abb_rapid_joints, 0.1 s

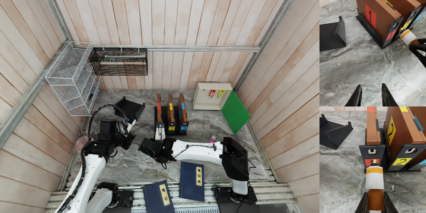R joints 70 115 86 -39 49 61, 272 63 133, 79 -4 -62, -4 -100 1, 23. L joints -7 53 43 -37 19 19, 261 213 184, 58 -42 -70, -57 -82 2, 29. Camera -106 90 878, 62 -3 -78, -4 -100 1
T_ROB_R: MoveAbsJ [70.2,114.6,85.5,-38.8,49.1,61.0], vmax, fine, tool0;
T_ROB_R: g_MoveTo 23.1;
T_ROB_L: MoveAbsJ [-7.3,53.2,42.6,-36.8,19.5,19.0], vmax, fine, tool0;
T_ROB_L: g_MoveTo 28.7;

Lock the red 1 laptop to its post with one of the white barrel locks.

T_ROB_R: MoveAbsJ [70.1,115.0,86.3,-39.0,48.9,60.9], vmax, fine, tool0;
T_ROB_R: g_MoveTo 0.0;
T_ROB_L: g_MoveTo 27.7;
